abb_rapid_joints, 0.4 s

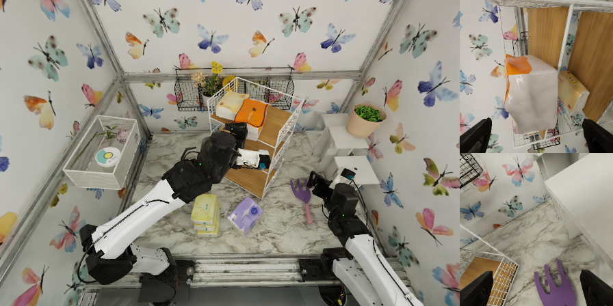R joints 3 39 22 -1 10 29, 296 -318 196, 94 -11 -32, -25 -88 -41, 89. L joints -55 78 92 -31 -27 82, 301 25 436, 87 -42 -26, -24 11 -97, 89. Camera -118 60 878, 63 0 -77, -1 -100 -1
T_ROB_R: MoveAbsJ [3.3,38.9,21.5,-1.4,9.7,29.4], vmax, fine, tool0;
T_ROB_R: g_MoveTo 89.4;
T_ROB_L: MoveAbsJ [-55.4,78.3,92.1,-31.4,-26.9,81.6], vmax, fine, tool0;
T_ROB_L: g_MoveTo 88.8;

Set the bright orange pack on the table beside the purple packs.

T_ROB_L: MoveAbsJ [-51.6,87.0,100.0,-29.3,-23.0,82.7], vmax, fine, tool0;
T_ROB_L: g_MoveTo 89.3;
